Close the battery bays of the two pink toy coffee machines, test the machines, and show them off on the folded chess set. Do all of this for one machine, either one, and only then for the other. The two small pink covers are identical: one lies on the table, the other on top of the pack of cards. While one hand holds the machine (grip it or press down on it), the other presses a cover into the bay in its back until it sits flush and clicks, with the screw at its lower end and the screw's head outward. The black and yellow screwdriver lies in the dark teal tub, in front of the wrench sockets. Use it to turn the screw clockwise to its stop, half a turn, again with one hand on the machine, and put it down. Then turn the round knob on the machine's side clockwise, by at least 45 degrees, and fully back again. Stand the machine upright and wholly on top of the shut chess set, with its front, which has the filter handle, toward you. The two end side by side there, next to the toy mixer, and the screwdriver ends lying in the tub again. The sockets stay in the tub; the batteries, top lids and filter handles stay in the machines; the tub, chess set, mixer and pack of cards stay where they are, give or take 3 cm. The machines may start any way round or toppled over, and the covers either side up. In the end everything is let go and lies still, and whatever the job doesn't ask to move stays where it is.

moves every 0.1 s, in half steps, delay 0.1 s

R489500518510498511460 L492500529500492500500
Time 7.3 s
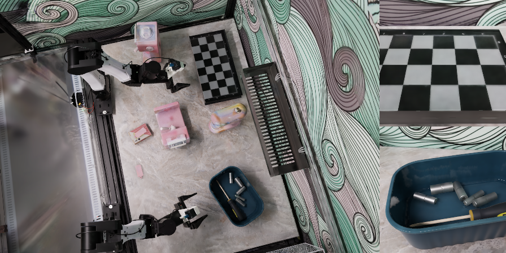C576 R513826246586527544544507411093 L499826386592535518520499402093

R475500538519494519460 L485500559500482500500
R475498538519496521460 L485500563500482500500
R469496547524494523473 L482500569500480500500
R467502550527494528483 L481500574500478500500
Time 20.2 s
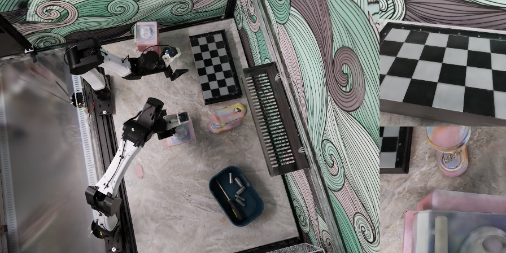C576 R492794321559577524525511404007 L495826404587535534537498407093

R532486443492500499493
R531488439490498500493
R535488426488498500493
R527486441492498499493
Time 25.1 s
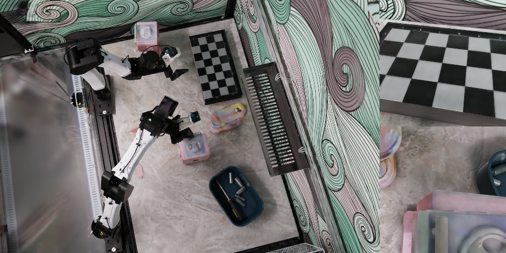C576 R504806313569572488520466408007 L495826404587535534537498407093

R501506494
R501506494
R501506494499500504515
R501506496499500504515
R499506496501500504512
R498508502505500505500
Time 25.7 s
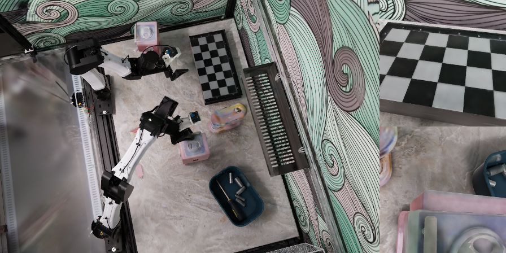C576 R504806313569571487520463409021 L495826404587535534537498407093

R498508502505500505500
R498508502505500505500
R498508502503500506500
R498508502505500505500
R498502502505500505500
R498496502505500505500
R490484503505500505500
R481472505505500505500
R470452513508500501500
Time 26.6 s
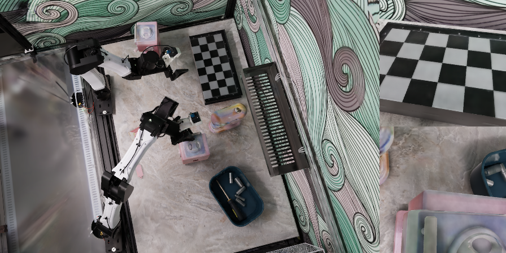C576 R504805310568572484520461410021 L495826404587535534537498407093

R462434526516498496500
R452426532523498494524
R439426538527496494524
R425460540525492506513
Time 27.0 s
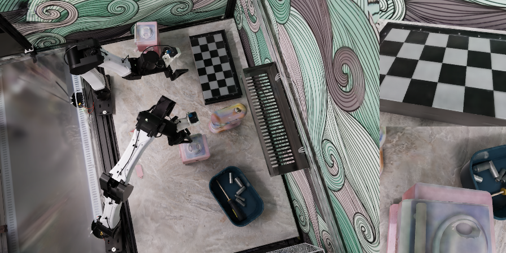C576 R501799310568572484520461410038 L495826404587535534537498407093

R417484541523490517500
R413502540522488525500
R407520541521486533500
R401532543520486537500
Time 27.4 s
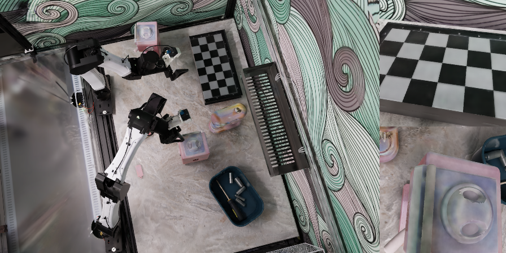C576 R491802312562577487528463411045 L495826404587535534537498407093

R400528546522486537500
R398528548524486537500
R396528548522486539500
R398524550524488539500
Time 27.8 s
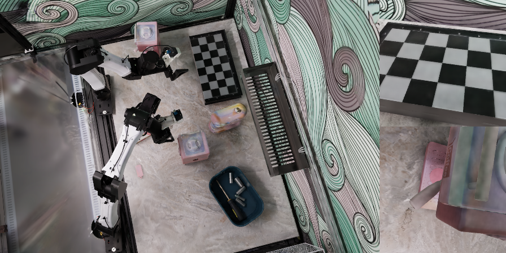C576 R481810314550586488538466414045 L495826404587535534537498407093

R399524554524488539500
R394530551522488539500
R395530553522488539500
R395530555522488541500
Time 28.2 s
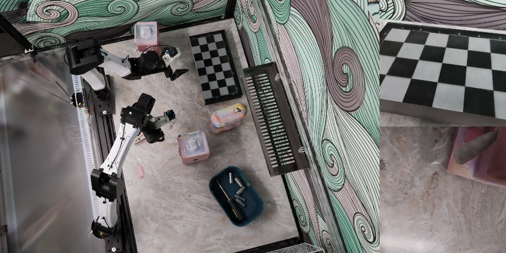C576 R468820316533594490549473417045 L495826404587535534537498407093

R396528558522488541500
R401528556520488539500
R417520551519490531500
R424522548517490530500
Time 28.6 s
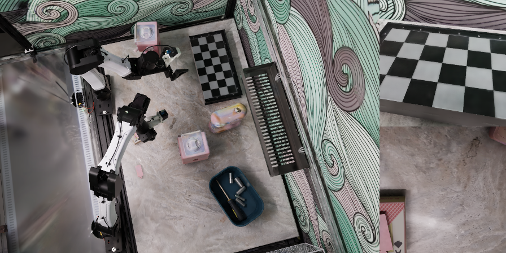C576 R457825319519598493555483418045 L495826404587535534537498407093

R430522547516492528500
R434524545514492526500
R436522544512492524500
R440520542512490523500
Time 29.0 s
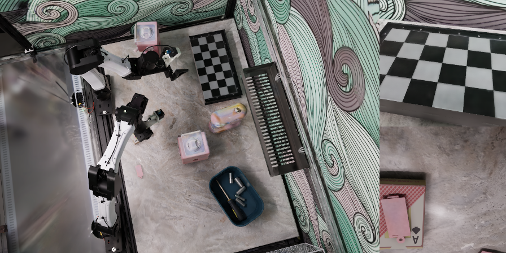C576 R453828321512599494558488419045 L495826404587535534537498407093

R446516541513492520500
R449512538513492518500
R449512538513494518500
R449512538513492518500
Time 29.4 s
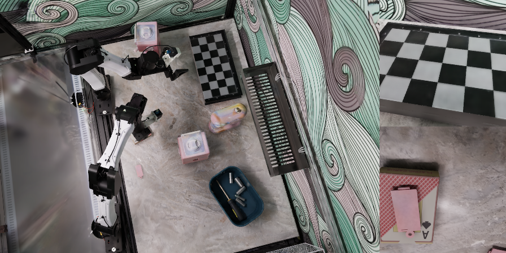C576 R449830322507600495560492420045 L495826404587535534537498407093

R449514538511494517500
R455510535510494515500
R461506534512494512500
R465500534512496512500
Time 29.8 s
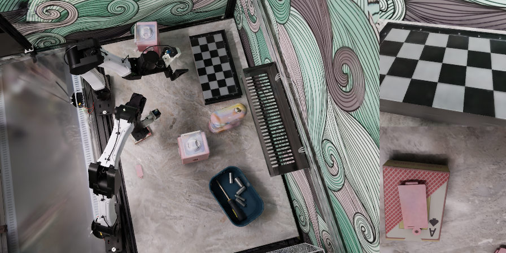C576 R447832322504600494561493421045 L495826404587535534537498407093

R467498533512496510500
R467498533512496510500
R467498533512496510500
R472496531511498508500
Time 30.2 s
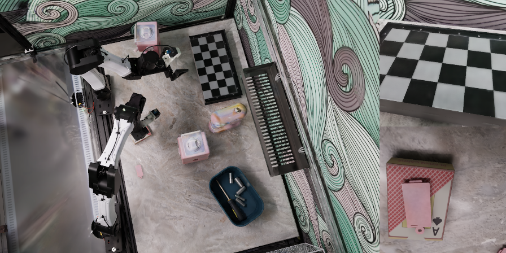C576 R446833323502600495562494421045 L495826404587535534537498407093

R482494525511498506500
R492494515507500503500
R499496506
hold
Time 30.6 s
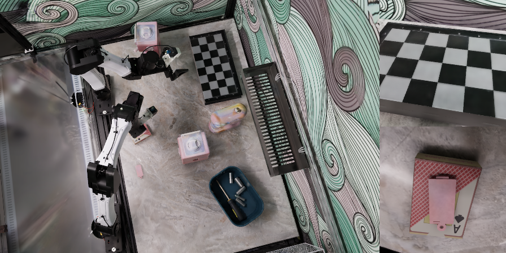C576 R443832327499600500563500422045 L495826404587535534537498407093

hold
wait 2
R502530498
R500554498500502500500
R499556496
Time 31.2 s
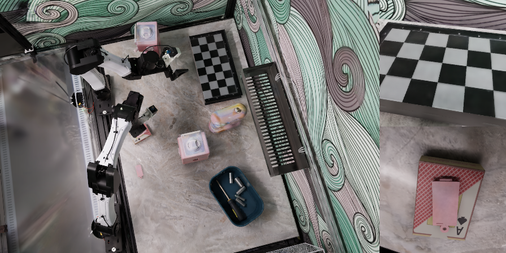C576 R443835326499600499563500422045 L495826404587535534537498407093

R500552498
R501542506
R501544504
R500538502
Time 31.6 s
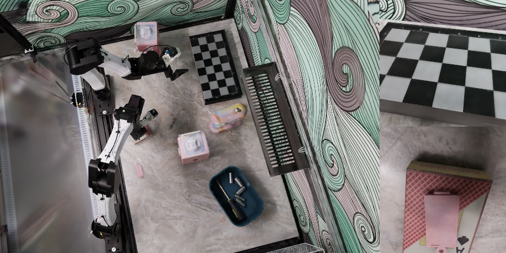C576 R442842326499600499563500422045 L495826404587535534537498407093

R500536502
R500534498
R500526498
R499524496
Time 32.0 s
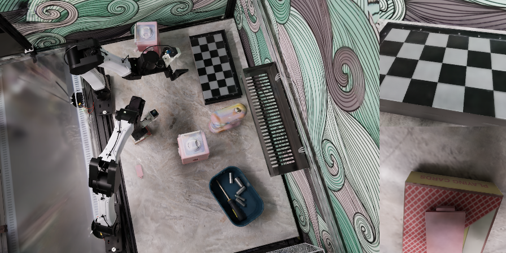C576 R443846327499600501563501422045 L495826404587535534537498407093

R499524494
R497528492
R497530492
R499524492
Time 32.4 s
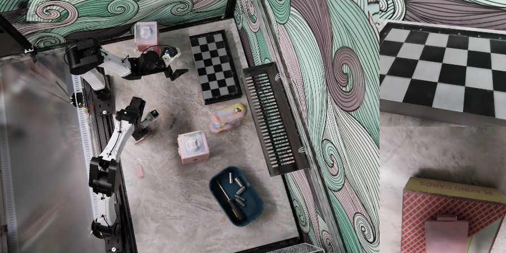C576 R443848327499600501563501422045 L495826404587535534537498407093

R499518492
R497512492
R497512492
R497512490
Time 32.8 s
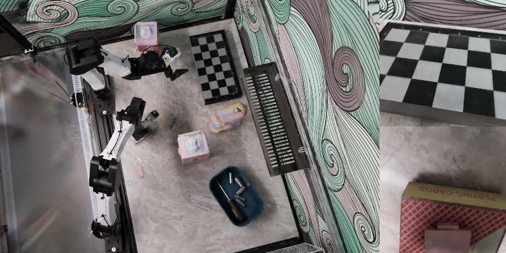C576 R443849327499600501563502422045 L495826404587535534537498407093

R497510492
R499506494
hold
hold
